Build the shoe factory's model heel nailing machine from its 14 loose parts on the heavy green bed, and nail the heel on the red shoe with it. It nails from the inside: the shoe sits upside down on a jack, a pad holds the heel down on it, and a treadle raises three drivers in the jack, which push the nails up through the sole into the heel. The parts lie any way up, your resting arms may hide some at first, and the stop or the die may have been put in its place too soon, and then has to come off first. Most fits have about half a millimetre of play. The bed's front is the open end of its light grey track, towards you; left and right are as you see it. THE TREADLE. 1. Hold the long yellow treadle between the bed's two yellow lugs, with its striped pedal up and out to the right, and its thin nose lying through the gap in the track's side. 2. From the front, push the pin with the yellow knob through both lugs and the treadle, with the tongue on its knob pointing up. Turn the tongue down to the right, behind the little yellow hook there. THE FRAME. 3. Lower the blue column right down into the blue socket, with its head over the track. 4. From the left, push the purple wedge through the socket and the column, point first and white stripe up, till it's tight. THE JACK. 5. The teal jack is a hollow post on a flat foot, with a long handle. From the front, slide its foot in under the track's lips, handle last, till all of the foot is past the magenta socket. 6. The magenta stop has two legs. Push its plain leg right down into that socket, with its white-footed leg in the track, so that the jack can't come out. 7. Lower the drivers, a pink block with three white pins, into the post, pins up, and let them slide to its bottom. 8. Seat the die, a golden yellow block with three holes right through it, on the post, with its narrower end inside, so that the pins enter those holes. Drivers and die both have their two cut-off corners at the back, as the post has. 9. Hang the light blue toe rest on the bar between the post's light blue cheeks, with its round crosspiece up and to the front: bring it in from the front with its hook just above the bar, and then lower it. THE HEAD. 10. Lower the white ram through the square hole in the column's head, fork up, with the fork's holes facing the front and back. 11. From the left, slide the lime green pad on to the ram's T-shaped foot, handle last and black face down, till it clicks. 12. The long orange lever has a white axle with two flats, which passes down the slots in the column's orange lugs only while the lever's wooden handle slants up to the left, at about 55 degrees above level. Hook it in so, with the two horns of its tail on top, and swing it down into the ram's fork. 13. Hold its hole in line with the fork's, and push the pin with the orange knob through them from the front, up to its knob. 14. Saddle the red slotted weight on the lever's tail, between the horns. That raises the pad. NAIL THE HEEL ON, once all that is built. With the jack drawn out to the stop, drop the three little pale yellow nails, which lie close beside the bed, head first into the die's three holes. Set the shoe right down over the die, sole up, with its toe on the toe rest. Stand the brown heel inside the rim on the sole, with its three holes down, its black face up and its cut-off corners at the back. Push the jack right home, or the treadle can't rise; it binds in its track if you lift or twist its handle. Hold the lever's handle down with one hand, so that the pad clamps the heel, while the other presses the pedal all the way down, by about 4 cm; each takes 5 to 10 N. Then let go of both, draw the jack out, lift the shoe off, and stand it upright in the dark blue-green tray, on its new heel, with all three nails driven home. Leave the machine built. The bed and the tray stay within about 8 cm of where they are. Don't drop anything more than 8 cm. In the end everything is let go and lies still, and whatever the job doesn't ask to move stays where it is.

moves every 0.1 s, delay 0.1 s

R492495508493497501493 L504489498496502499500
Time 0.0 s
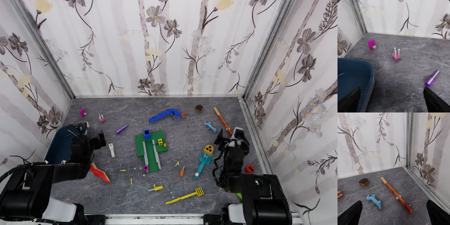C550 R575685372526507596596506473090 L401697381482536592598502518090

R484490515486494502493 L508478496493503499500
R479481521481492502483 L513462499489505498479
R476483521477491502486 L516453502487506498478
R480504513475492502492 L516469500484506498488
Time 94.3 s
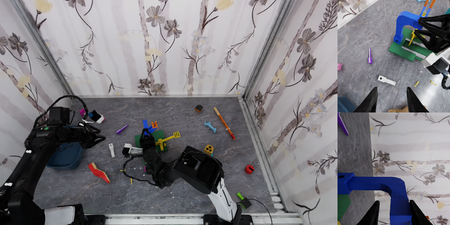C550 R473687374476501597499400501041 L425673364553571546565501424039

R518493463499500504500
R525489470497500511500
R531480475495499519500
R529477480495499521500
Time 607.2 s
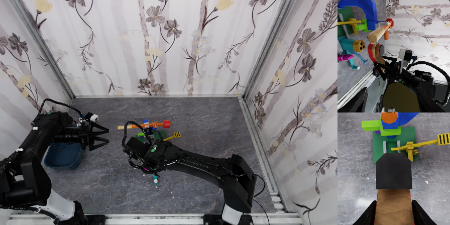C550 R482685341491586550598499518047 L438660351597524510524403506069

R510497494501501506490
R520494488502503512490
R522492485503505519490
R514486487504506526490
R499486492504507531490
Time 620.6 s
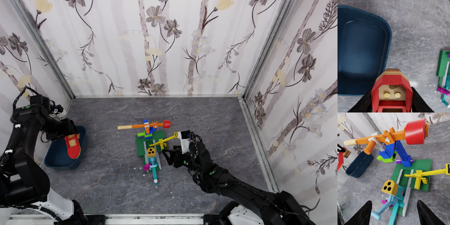C550 R501685350431538562572547551062 L386680368513595529595480524049

R509501500504492487500 L463520510492499511490
R511502499504491486500 L463521512493499511490
R515501500505491484500 L457525519493499512490
R509499498504492488500 L464522513494499510490
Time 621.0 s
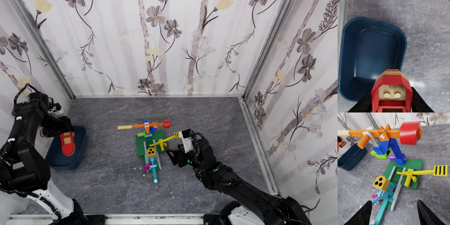C550 R506686351434544561575536556062 L377685373505597524596489524049

R509500496503491488500 L468526513495499509490
R512501495503490486500 L470530513496499508490
R517500496504490485500 L468535517496498508490
R519498493504488484500 L473541513497498507490
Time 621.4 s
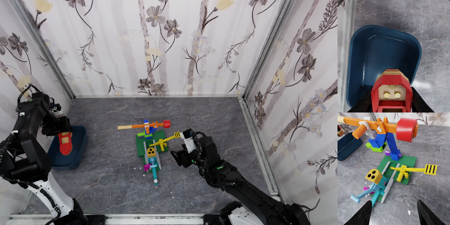C550 R511687351437550559576524561062 L371692378501598520597494524049

R518499489503486485500 L479540507498498506490
R515499488502486486500 L484536502499498505490
R510500488501488489500 L487533498498498504490
R508500487500488490500 L487531498497498504490
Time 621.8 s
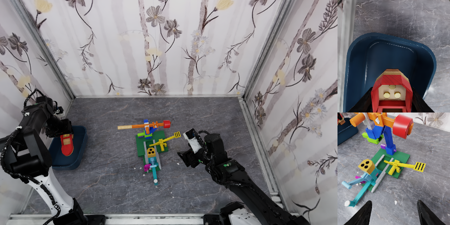C550 R518686350440556557573510568062 L368701381499598520597496524049

R508499487499489492500 L488528497497498504490
R508497488499490493500 L488526496497498504490
R506496489500491495500 L489525494496498503490
R504497489499491496500 L489524494496498503490
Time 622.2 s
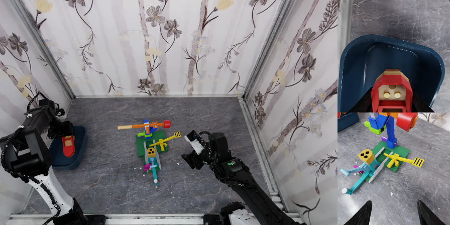C550 R522686348441561553568503573062 L367705382498598521597497524049

R504497489499491496500 L489524494496498503490
R504496490499492496500 L490524493495498503490
R503495491499492497500 L490523492495498503490
R500496492499494499500 L490521492495498503490
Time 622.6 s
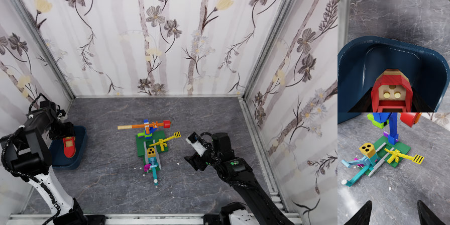C550 R525686346441563551564498577062 L367708383498598521597497523049

R498497494498495500500 L491519491495498503490
R496497495498496501500 L491517492495498502490
R496497496498497501500 L491516491495498502490
R496496497498497501500 L491516491495498502490
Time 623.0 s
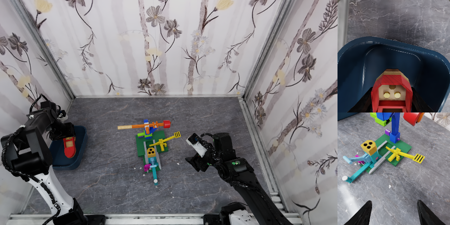C550 R525685345441564549562497578062 L367709383498598522597497523049

R496496497498498501500 L491515491495498502490
R497497498498498501500 L492514492495498502490
R498499498 L495509494497499502490
R499501499 L497503497
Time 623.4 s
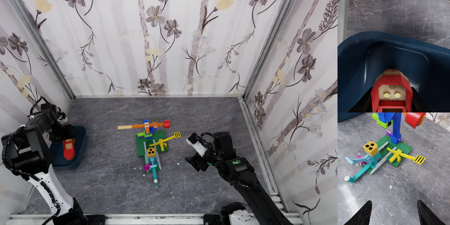C550 R525684345440564548561498579062 L365712381496598518597499525049

hold
L499498501
L500498501
L500498501
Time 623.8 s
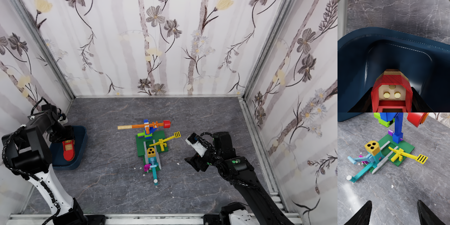C550 R524685344440565547561499580062 L365713380496598517597500525049

L501498501
L501498500
L501498500
L501498500
L500498500
L500498500
L500498500
L500498500
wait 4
L500501500
L500504500
L500506500
L500507501
L499507502
L499508502
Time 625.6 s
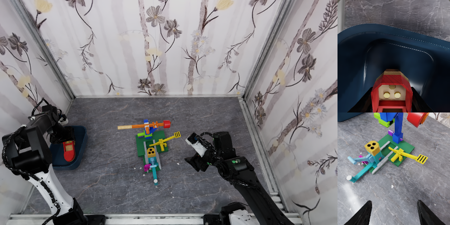C550 R524684344440565547561499580062 L365714380496598517597500525049

L499508502
L500510501
L500510501
L500511501
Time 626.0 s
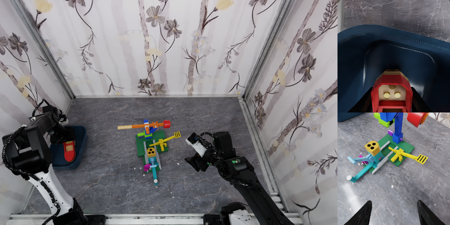C550 R524684344440565547561499580062 L365715380495598518597500525049

L500510501
L500509501
L500509501
L500508501
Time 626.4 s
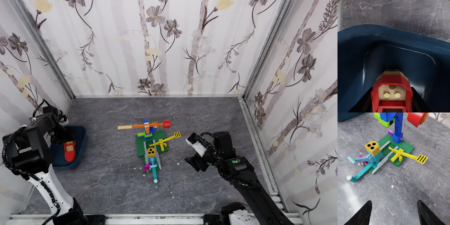C550 R524684344440565547561499580062 L365716380495598519597500525049

L500508500
L500508500
L500508500
L500508500
L501507500
L500500500500500500490
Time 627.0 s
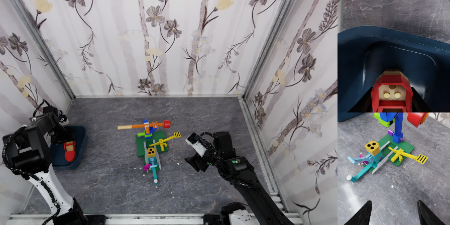C550 R524684344440565547561499580062 L365716381495598519597500525049

L500500500
hold
hold
L500500500500500500516
L500500500500500500516
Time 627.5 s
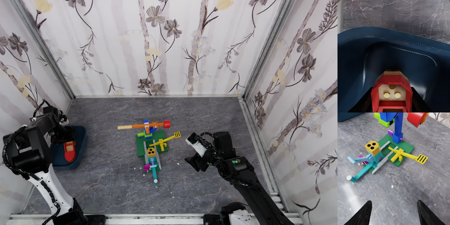C550 R524684344440565547561499580062 L365717381495598519597501525049

L500500500500500500515
hold
L500497500
L500497500
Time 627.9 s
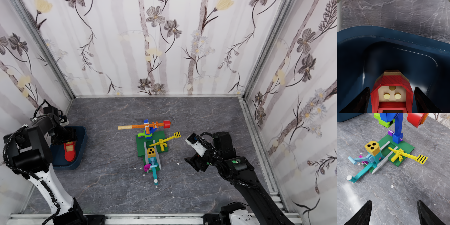C550 R524684344440564547561499580062 L365717381495598518597500525063

L500489499
L501480497
L501466496
L500452496
L499435500503500501500
L499427500503500501500
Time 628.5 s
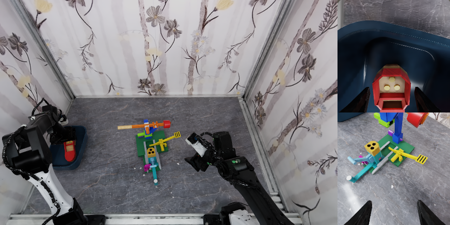C550 R524684344440564547561499580062 L365712380495599516597500525063

L500428497
L503432493
L505440488
L506443487
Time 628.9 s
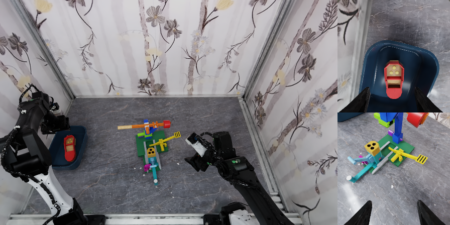C550 R524684344440564547561499580062 L363693383493598520597501525063

L507462486
L507478487498500498500
L506492488497501498500
L505493491
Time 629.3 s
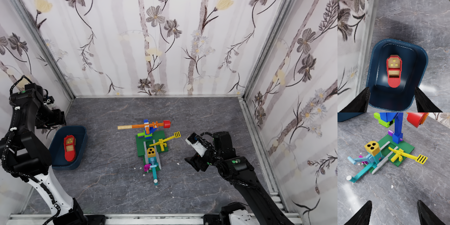C550 R524684344440564547561499580062 L364683382493598519597501525063

L504492494
L503491495
L502491497
L502491499
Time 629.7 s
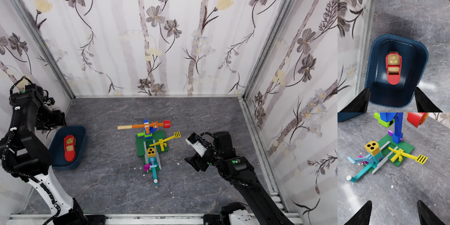C550 R524684344440564547561499580062 L365683380495598517597501525063

L501491500
L500492501
L500494502
L500498502
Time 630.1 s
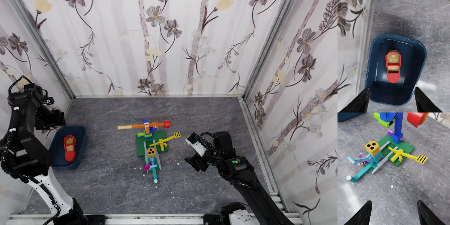C550 R524684344440564547561499579062 L365681379495598518597501525063

hold
hold
hold
hold
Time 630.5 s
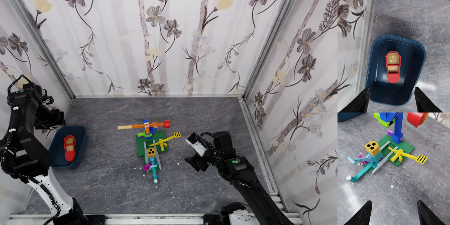C550 R524684344440564547561499579062 L365680380495598519597501524063

hold
hold
hold
hold
